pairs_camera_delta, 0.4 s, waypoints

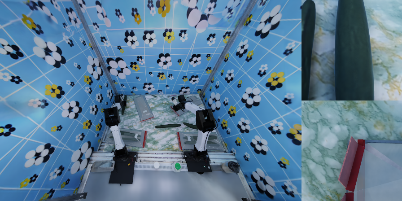R 272 86 1025, -21 23 95, 87 -40 29, 26. L -340 31 1134, 0 -7 100, 100 -4 -1, 49. Camera 915, -4 -65 -76

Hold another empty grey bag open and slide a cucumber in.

R: position x=+2 y=+25 z=+16 rotation rx=-1.9 ry=+1.2 rz=+0.4 grip=-8 | L: position x=+2 y=+26 z=+25 rotation rx=-1.7 ry=+0.2 rz=-0.1 grip=-7
